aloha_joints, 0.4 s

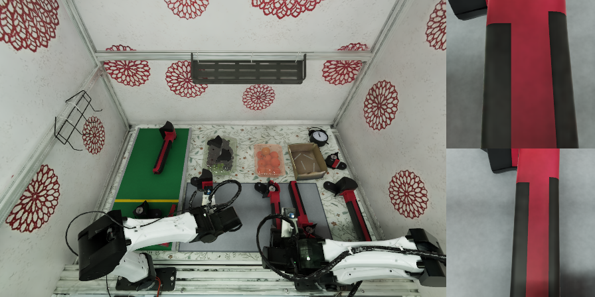R joints 85 58 32 -58 49 81, 140 -166 112, 78 2 -63, 1 -100 -2, 58. L joints -66 84 48 -39 -39 -64, 208 93 91, 66 7 -75, 6 -100 -4, 36. Camera -133 32 892, 63 1 -77, 0 -100 -1
[-1.149, 1.469, 0.833, -0.682, -0.672, -1.117, 0.38, 1.488, 1.010, 0.565, -1.017, 0.853, 1.421, 0.63]

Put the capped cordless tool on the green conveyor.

[-0.946, 1.358, 0.999, -0.885, -0.599, -0.906, 0.00, 1.482, 1.004, 0.558, -1.039, 0.882, 1.457, 0.62]
